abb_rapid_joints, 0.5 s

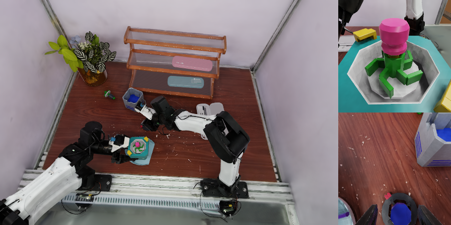R joints 49 107 63 -2 -13 -14, 297 76 70, 29 65 -71, 91 -40 0, 49. L joints -26 34 14 -11 58 27, 106 88 157, 2 -96 -28, -100 -2 -1, 58. Camera -135 -40 883, 51 0 -86, 4 -100 2
T_ROB_R: MoveAbsJ [49.2,106.7,62.6,-1.9,-13.0,-14.0], vmax, fine, tool0;
T_ROB_R: g_MoveTo 49.2;
T_ROB_L: MoveAbsJ [-26.3,34.0,14.5,-10.8,57.8,27.3], vmax, fine, tool0;
T_ROB_L: g_MoveTo 58.1;

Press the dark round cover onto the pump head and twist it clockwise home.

T_ROB_R: MoveAbsJ [49.5,108.3,58.2,5.9,-9.6,-10.1], vmax, fine, tool0;
T_ROB_R: g_MoveTo 49.7;
T_ROB_L: MoveAbsJ [-26.4,33.6,16.2,-12.8,57.9,26.8], vmax, fine, tool0;
T_ROB_L: g_MoveTo 17.6;
